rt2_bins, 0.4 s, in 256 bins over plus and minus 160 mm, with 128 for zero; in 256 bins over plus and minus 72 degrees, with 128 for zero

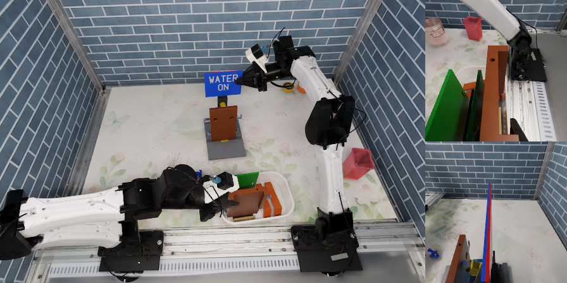R 472 -60 263, -7 98 -21, 100 7 0, 4. L 63 -13 211, 10 -90 -43, -99 -11 -1, 24. Camera -179 35 836, 57 0 -82, -3 -100 -2

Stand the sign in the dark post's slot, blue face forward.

0 128 128 120 128 128 128 255 128 128 120 127 128 128 255
